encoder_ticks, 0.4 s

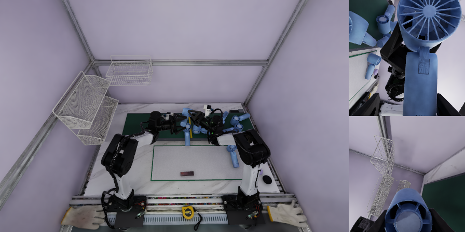R joints 18 114 55 64 -31 75, 465 -49 202, 64 76 7, 28 -15 -95, 52. L joints -23 106 59 39 53 -100, 384 -7 212, 23 -97 -9, 28 -2 96, 67. Camera -118 64 894, 63 -1 -78, -1 -100 1
2254,3339,2673,2779,1696,2902,52,1790,3257,2718,2495,2648,909,67

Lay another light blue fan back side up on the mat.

2254,3339,2673,2779,1696,2902,39,1787,3257,2725,2516,2639,901,66
